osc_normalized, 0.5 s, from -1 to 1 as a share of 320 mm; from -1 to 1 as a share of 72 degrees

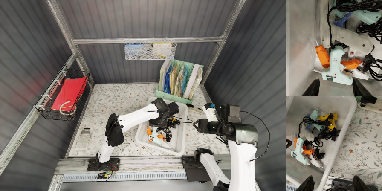R 136 -272 268, 52 24 -82, 6 -97 -24, 53. L 197 -43 163, 17 6 -98, -12 -99 -9, 51. Camera -150 33 875, 64 0 -77, -2 -100 -2

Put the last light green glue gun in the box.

[0.000, 0.000, 0.000, 0.000, 0.000, 0.000, -0.15, 0.007, -0.019, 0.121, -0.078, -0.038, -0.009, -0.12]
